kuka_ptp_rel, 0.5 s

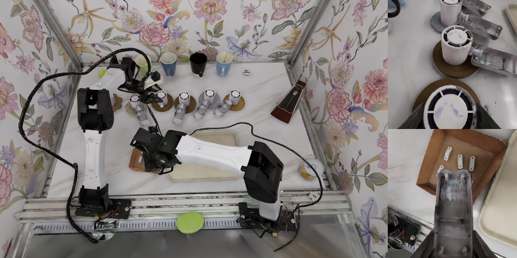R joints 71 109 91 -50 2 51, 149 117 118, 15 33 -93, 36 -90 -26, 42. L joints -2 144 121 -57 54 74, 506 157 58, 7 -81 -59, -99 -13 6, 53. Camera -137 -41 878, 50 3 -87, 7 -100 0

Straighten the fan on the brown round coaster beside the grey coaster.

R: PTP_REL {A1 -7.65, A2 -10.83, A3 -15.37, A4 9.25, A5 0.34, A6 -13.48}
R: GRIP(0.0)
L: GRIP(43.4)
